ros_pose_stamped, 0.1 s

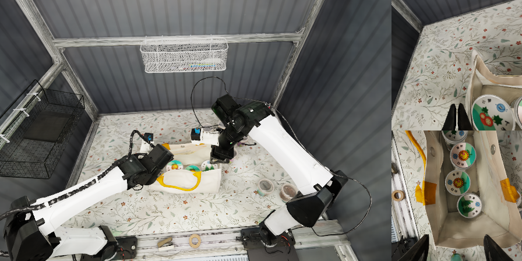R 233 -106 275, 9 37 -93, 98 -21 1, 60. L 286 170 203, 76 30 -58, 9 -93 -36, 6. Camera -115 -22 825, 64 -4 -76, -7 -100 -1
right_pose: {position: {x: 0.2334, y: -0.1059, z: 0.2748}, orientation: {x: -0.762, y: -0.619, z: -0.154, w: 0.116}}
right_gripper: {position: 0.0599}
left_pose: {position: {x: 0.2856, y: 0.1696, z: 0.2026}, orientation: {x: -0.889, y: 0.037, z: -0.417, w: 0.186}}
left_gripper: {position: 0.0055}

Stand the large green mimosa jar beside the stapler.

right_pose: {position: {x: 0.2353, y: -0.0954, z: 0.2677}, orientation: {x: -0.753, y: -0.633, z: -0.138, w: 0.115}}
right_gripper: {position: 0.0595}
left_pose: {position: {x: 0.2857, y: 0.1706, z: 0.1947}, orientation: {x: -0.891, y: 0.034, z: -0.412, w: 0.190}}
left_gripper: {position: 0.0000}
